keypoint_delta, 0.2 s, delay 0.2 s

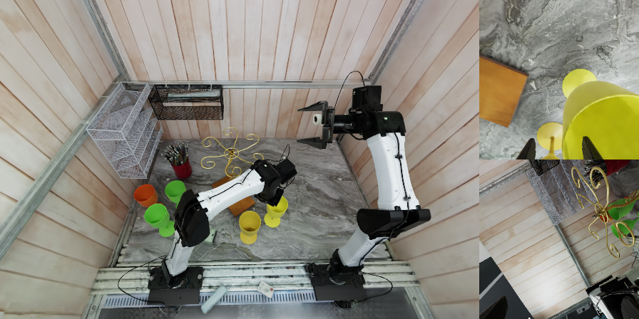R 195 410 472, -96 22 19, 10 87 -48, 91. L 112 710 375, 11 97 21, 86 1 -51, 36. Camera 882, 0 78 63, 100 0 0

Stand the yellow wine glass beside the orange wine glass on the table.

R500500500500496502500503498 L499471497503500498495499503
